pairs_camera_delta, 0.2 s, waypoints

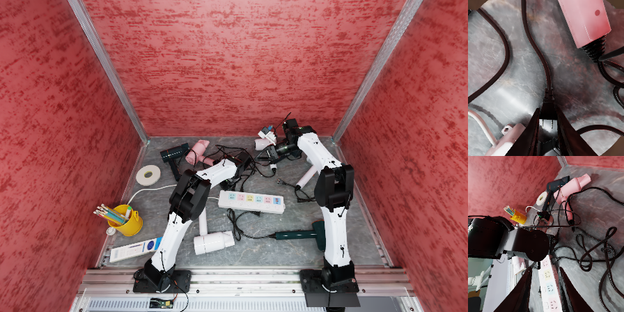R 109 6 877, -87 35 34, 31 -15 94, 39. L -41 142 987, -24 39 89, 75 -50 42, 27. Camera 877, 0 -62 -78

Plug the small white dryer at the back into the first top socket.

R: position x=+0 y=+0 z=+0 rotation rx=+0.0 ry=+0.1 rz=+0.0 grip=+1 | L: position x=-2 y=-2 z=+2 rotation rx=+0.6 ry=-0.4 rz=+0.2 grip=-27
